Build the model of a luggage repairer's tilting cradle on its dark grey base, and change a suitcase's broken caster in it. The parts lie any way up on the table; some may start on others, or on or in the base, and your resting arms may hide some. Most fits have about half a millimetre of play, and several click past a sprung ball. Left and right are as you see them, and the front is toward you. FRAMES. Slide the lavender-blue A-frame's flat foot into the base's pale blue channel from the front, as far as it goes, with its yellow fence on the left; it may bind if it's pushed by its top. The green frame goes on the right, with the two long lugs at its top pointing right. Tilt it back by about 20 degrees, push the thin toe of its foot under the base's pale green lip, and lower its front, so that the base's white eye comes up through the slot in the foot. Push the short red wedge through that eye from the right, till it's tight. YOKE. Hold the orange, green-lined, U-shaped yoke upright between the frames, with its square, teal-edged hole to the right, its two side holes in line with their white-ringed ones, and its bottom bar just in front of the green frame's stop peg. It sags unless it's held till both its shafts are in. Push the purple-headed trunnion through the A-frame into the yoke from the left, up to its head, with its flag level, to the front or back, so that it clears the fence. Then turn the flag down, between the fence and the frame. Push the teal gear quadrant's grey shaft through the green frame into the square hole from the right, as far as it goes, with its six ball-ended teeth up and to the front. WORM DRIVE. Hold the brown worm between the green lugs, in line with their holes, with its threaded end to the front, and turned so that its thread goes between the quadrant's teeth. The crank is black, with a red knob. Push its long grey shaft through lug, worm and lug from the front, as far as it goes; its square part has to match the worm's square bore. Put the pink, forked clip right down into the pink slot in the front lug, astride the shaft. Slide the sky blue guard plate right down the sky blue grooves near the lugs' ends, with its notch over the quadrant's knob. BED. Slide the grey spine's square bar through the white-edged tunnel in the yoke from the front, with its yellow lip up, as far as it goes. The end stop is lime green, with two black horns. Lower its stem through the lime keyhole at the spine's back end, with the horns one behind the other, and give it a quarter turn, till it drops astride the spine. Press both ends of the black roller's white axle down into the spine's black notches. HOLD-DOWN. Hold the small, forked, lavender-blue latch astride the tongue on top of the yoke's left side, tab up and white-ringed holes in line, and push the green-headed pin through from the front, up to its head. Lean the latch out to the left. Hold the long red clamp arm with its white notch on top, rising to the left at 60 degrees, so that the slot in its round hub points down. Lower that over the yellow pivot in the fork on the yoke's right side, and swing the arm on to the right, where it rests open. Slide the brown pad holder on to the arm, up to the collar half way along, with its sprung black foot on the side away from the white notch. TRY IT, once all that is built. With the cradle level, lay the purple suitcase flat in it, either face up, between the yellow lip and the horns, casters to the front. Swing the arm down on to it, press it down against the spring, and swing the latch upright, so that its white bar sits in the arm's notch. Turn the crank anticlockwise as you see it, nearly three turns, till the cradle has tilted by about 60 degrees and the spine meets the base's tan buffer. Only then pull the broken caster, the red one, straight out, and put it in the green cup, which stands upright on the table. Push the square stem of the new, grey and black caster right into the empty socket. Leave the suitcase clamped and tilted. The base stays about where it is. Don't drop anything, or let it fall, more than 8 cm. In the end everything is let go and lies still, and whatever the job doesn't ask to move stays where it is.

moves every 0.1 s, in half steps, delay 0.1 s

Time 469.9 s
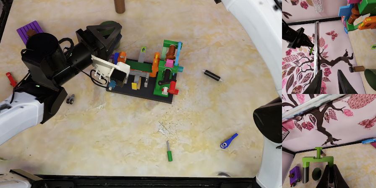C566 R525589377490548587595531494011 L492616344576498565492599512033

R477534370481530492490 L522436481549484486500
R491532370483530490490 L514452484535488487500
R501536385486526486490 L501468494523488489500
R508538402488522483490 L494480501515490492500
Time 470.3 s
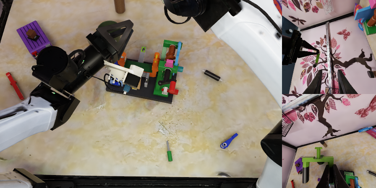C566 R517589355496554584595529485011 L498608340575481564496594533033

R509562442487516479490 L490486503509490495500
R507584477485512476490 L492490503507492495500
R508586499485510478490 L492494503505492495500
R505578505487508479490 L492492503505492495500
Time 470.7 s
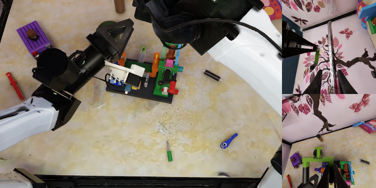C566 R517594345503559580596522480011 L498607340574478564496593536033

R503560506492508485490 L494496503503492496500
R501548508494506487490 L496496502502496498500
R499540508495506489490
R497536508497506490490
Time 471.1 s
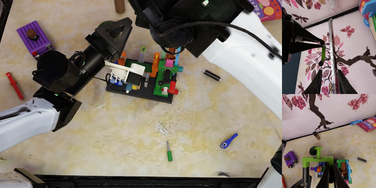C566 R517599344506562579596518479011 L497606340571475566497592538033

R499536508497506490490
R497534510497506490490
R497534508497504490490
R495528507497502492490
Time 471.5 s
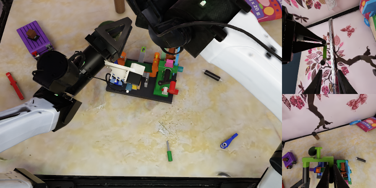C566 R518600345508562578596516477011 L497606340571475566497592538033

R498516500
hold
R498494498
R498494500
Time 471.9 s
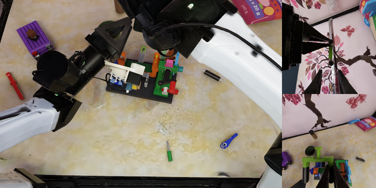C566 R517604345511563577596512476011 L497606340571475566497592538033

R500494500
R500494500
R500494500
R500494500
R500494500
R500494500
R500494500
R500494500
R500494500
R500496500
R500496500
R500496500
R500496498
R500496498 L507496511502498498500
R500496498 L514496518
L519492526
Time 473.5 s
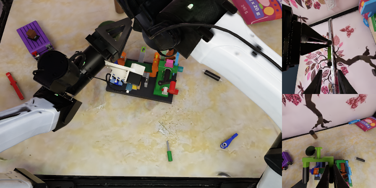C566 R517604346510562577596513477011 L498607341571476566496593537033

R500496498 L514484518503496496500
L510478515505496495500
L510478513505496495500
L510480517504496498500
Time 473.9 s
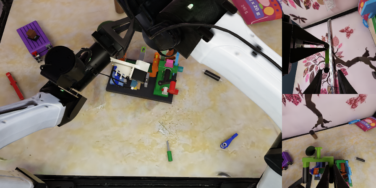C566 R517604346510562577596513477011 L500607343572477566497593537033

L510480519504496498500
L510482519
L508488517
L505494511
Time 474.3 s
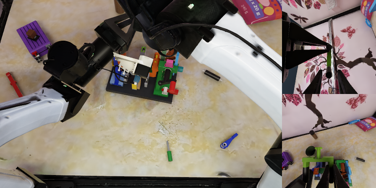C566 R517603345510562577596513477011 L502605345572475565498593538033

L501494508
L501494508
L499494508
L499494508
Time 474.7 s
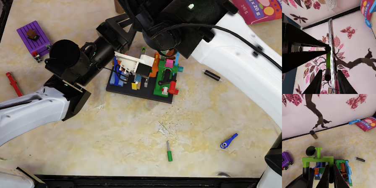C566 R517603345510562578596513477011 L503605346572476565497593538033

L499494506
L499496504
hold
hold
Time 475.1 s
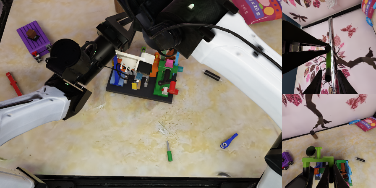C566 R517603345510562578596513477011 L503605346570475566497592538033

hold
L500500500500500500467
L500500500500500500467
L502500500500500500486
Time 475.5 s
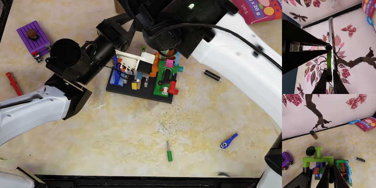C566 R517603345510562578596513477011 L503604346570474566497592539012

L500504500498500500490
L500504500498500500490
L500504500498500500490
L500504502
L500504500
hold
L500504502
L500504500
hold
hold
hold
hold
hold
hold
L500504502
L500504502
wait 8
R500500500500500500514
R500500500500500500510
R500500500500500500508
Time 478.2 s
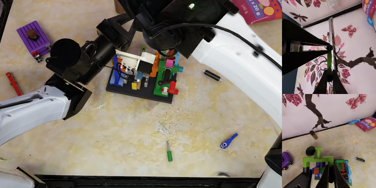C566 R517603345510562578596513477017 L503605347570476567497593537011

L498486496506500497490
R502500502 L497474492509502495490
R502500502 L497474490511502495490
R504500501 L497474490509502495490
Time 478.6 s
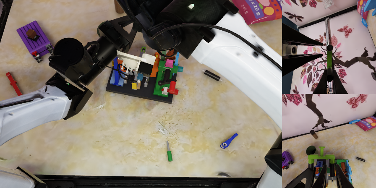C566 R517603345510563577596514477021 L503608347570479568495594534011

R506492487498504498500 L499478490509502495490
R509486477 L499484492506502497490
R508482469498504496500 L499490494
R509490475497504494500 L499496496
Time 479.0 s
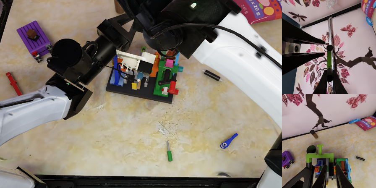C566 R517602343509563577596514477021 L503605347570475567497593538011

R507478473499504496500 L501498496
R500468470504504499500 L501498496
R501474478
R504492487
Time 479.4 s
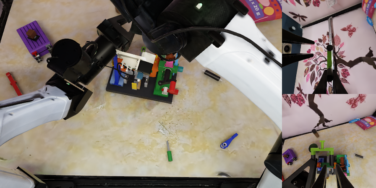C566 R515597339508563577596515478021 L503605347570475567497592538011

R512502498499504494500
R512502502501506496500
R510502503501504496500
R511500505501504496500 L500504500
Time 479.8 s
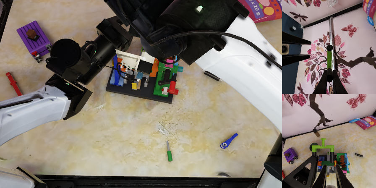C566 R515597337508563577596515478021 L503604347570474567498592539011

R508502503 L500504500
R506502503 L500506502
R504502501 L500506502
L500506502
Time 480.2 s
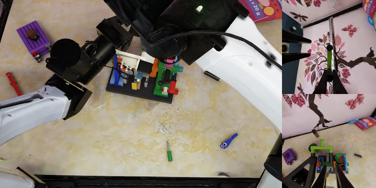C566 R516597337509563577596514477021 L503604346570474566498592539011

L500506502
L500506502
L500506500
L500504500
L500504500
hold
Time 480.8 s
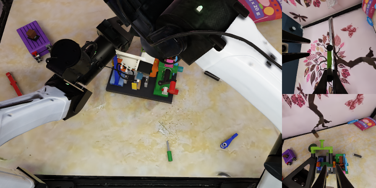C566 R516596337510562578596514477021 L503605346570475566497592538011

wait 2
L503516508481500494490
L506534515464502490490
L509552523439502482490
L512558529424500475490
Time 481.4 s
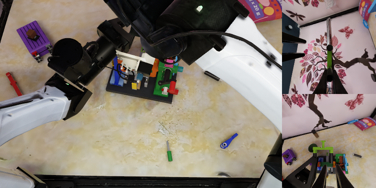C566 R516596337510562578596514477021 L503608347571480568499596529011

L514562530409492467490
L512564531400486462490
L507570523396480461490
L500574518394474461490
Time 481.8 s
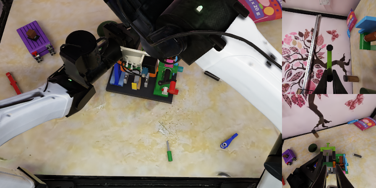C566 R516596337510562578596514477021 L506620350569502573511599487011

L493576507394466461490
L488576500396460463490
L480574488399452465490
L476570483401446466490
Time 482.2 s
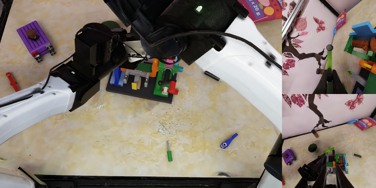C566 R516597337510562577596513477021 L506632350561529574531577444011

L468564472405438470490
L461560467408434472490
L450556456412426477490
L443550449417418482490
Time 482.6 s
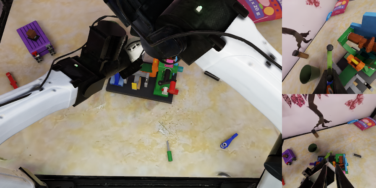C566 R516597337510562577596513477021 L502643344547555569557540428011

L450532456422416490490
L459516467427414493490
L480498505439424498490
L483512506456446504490
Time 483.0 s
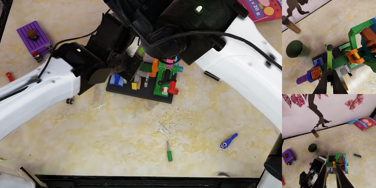C566 R516597337510562577596513477021 L499643339530575559583510445011

L480524499471466508490
L472530485481480510490
L481518494491488509490
L488510504497492506490
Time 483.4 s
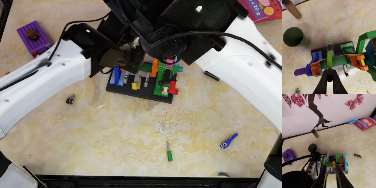C566 R516597337510562577596513477021 L497645338521584551591503458011

L493508507499494506490
L495506507501496506490
L499502506
L499500504
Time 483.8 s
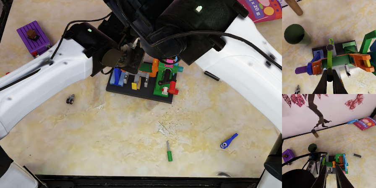C566 R516597337510563577596513477021 L496646338518585550592505460011

hold
hold
hold
hold
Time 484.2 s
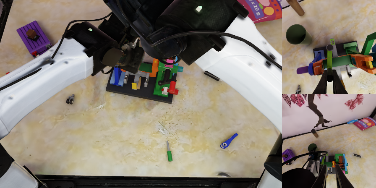C566 R516597337510563577596513477021 L496646338516584551592506461011

L486502500498504500490
L472502500
L445498497494502501490
L419492494490496501490
L454464502488490500490
L485444512488482504490
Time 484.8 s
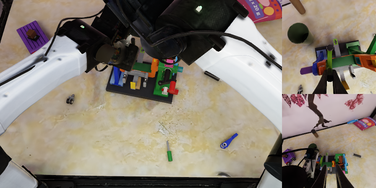C566 R516597337510563577596513477021 L492645339519586548592502461011

L491450541489470505490
L492480560486462504490
L524520543482468502490
L518530518484478504490
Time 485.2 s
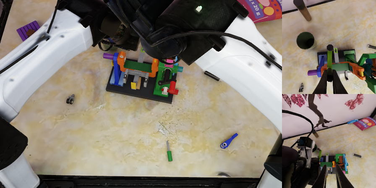C566 R516597337510562577596513477021 L495636348514586549596501472011

L512520496490488503490
L496504484494494501490
L493492491
L494490497
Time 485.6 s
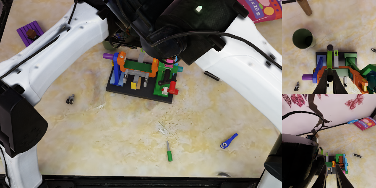C566 R516597337510562577596513477021 L497641350509589544598501478011

L496490497
L498490496
L498490498
L498490498
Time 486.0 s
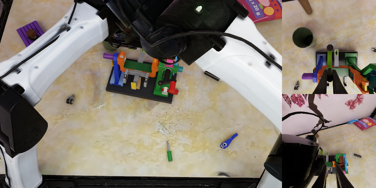C566 R516597337510563577596513477021 L497641349508590544598501479011

L498490498
L500490498
L500490498
L500494498
hold
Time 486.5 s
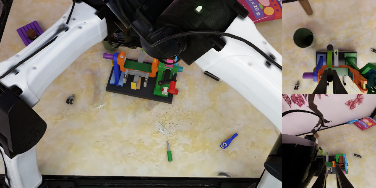C566 R516597337510563577596513477021 L497640349509589544598501479011

hold
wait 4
L516504502
L516504502
L513502504
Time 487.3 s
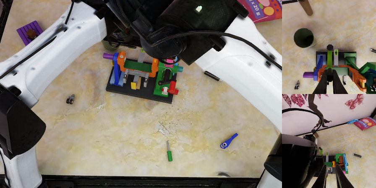C566 R516597337510563577596513477021 L497639349509589545598500479011

L509510505
L505514505
L505516505
L505516505
L505516505
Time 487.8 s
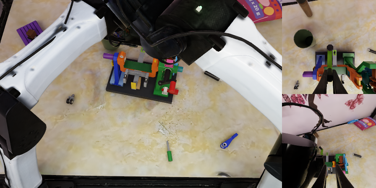C566 R516597337510563577596513477021 L498637349510588546598500479011

L504516503
L502510502
hold
hold
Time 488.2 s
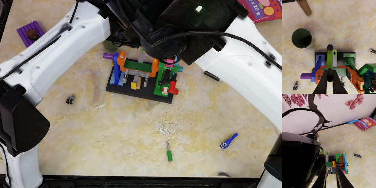C566 R516597337510563577596513477021 L498640349509589544598500479011

hold
hold
hold
R508502503491484495500
R515504504480466488500
